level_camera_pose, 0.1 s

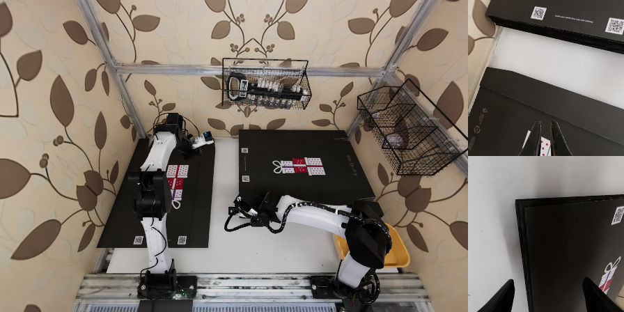R 102 796 384, 2 87 49, 0 -49 87, 68. L -145 722 617, 48 82 33, 31 19 -93, 9. Camera 885, 1 77 64, 100 -1 0
R525699346502587549500451587068 L464681404548582533531519407009

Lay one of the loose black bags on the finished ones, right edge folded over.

R524698347502586552500448586068 L464680404548582533531519407008
